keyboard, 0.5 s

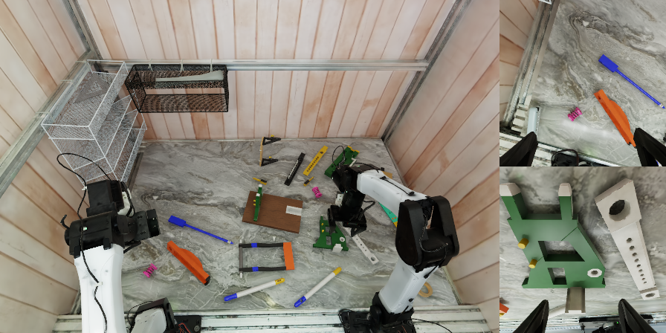R 310 828 391, -3 97 -26, 99 0 -11, 67. L -302 656 317, -14 89 44, 95 0 31, 94. Camera 887, 0 78 63, 100 0 0

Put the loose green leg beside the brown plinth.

R> a1 f8 s2 x1
